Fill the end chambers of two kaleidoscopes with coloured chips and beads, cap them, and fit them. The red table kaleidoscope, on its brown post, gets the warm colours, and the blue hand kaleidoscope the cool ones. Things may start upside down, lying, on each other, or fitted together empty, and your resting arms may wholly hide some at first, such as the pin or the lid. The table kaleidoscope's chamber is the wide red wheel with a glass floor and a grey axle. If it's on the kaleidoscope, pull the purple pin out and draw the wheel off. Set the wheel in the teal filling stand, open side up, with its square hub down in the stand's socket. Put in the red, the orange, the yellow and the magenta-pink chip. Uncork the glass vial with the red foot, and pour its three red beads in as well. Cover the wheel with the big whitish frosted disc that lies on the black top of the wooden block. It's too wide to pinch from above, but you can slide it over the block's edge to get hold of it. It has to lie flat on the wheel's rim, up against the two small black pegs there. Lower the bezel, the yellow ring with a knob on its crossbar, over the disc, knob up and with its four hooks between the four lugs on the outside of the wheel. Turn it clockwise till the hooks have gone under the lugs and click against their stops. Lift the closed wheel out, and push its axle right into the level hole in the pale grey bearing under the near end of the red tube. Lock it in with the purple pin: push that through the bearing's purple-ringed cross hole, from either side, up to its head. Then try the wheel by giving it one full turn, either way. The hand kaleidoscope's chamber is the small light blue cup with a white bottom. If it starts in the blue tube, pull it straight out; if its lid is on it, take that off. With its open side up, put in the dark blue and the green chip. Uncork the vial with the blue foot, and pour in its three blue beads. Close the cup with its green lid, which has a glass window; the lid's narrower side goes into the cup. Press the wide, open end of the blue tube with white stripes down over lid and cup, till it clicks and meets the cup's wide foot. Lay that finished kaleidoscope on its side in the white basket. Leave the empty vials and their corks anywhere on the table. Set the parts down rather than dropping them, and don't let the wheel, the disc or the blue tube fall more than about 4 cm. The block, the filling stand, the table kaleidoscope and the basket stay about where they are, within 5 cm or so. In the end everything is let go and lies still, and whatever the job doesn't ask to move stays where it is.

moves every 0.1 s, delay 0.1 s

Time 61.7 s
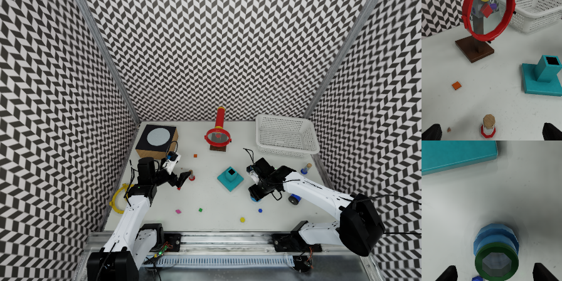C552 R557708333490598516585501552070 L468680350564541564572495431093

R504509498
R504508498
R504508497
R504507497
R503504498
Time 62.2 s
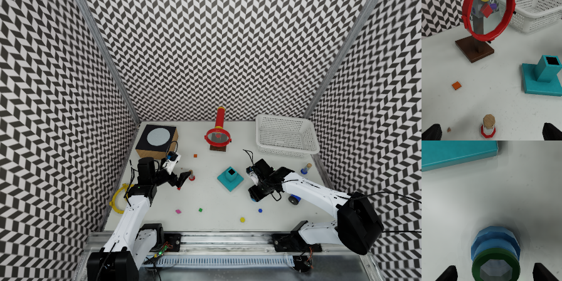C552 R557710332489598516585501553070 L468680350564541564572495431093

R502502499
R501501499500500500460
R500501499500500500460
R500500499500500500460
R500500499500500500460
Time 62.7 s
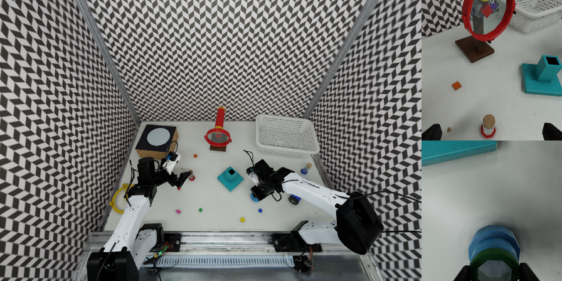C552 R558711332490598515585501553044 L468680350564541564572495431093

R500500499500500500460
R500500499500500500460
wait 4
R502493497499501499490
R504485495498501498490
R506477497498502499490
R507468501499503499490
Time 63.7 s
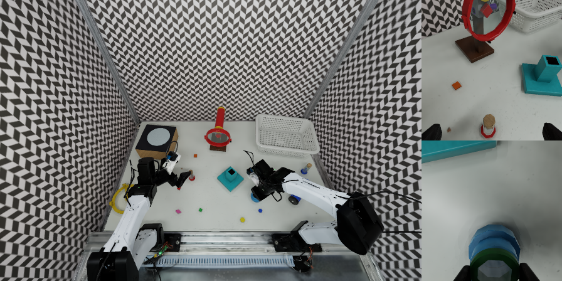C552 R559710331491599513585501553044 L468680350564541564572495431093

R521461527504515502490
R537459549507527504490
R550484556507533503490
R552511551505532502490
R539539531500523500490
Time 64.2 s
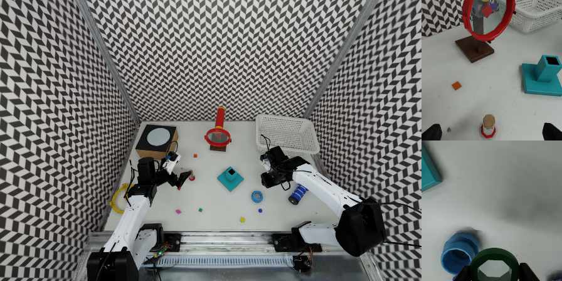C552 R571700344492598520596502528044 L468680350564541564572495431093

R528552519498517499490
R513542509499509499490
R505529509501505499490
R502512512504503500490
R501503512504502500490
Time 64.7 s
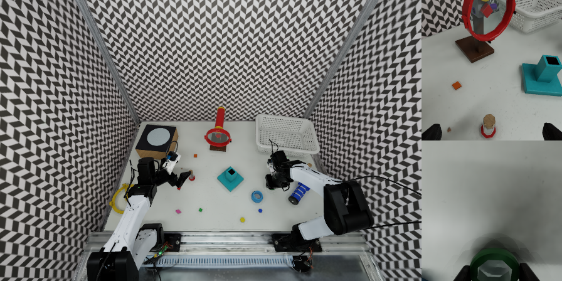C552 R580718345497599514599501512044 L468680350564541564572495431093

R501500510503502500490
R502500507
R502500505
R502500504
R502500504
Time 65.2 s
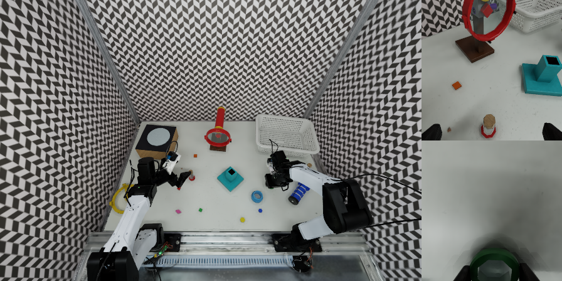C552 R580718347496599517599502511044 L468680350564541564572495431093

R502500503
R502500503
R501500503
R501500502
hold
